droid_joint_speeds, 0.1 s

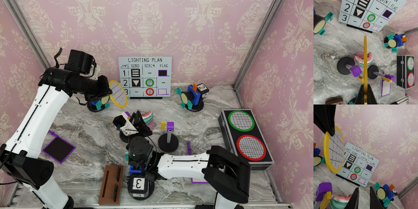R joints 67 98 55 52 64 -38, 305 29 286, 100 5 8, 0 -86 52, 16. L joints -17 99 116 -69 14 -33, 392 140 324, 50 -40 -77, 6 -87 49, 4. Camera -127 -39 879, 63 -1 -77, -1 -100 1

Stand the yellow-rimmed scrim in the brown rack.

[-0.32, -0.35, 0.02, -0.68, -0.12, 0.31, 0.72, -0.25, -0.13, -0.02, -0.27, -0.15, -0.15, 1.00]
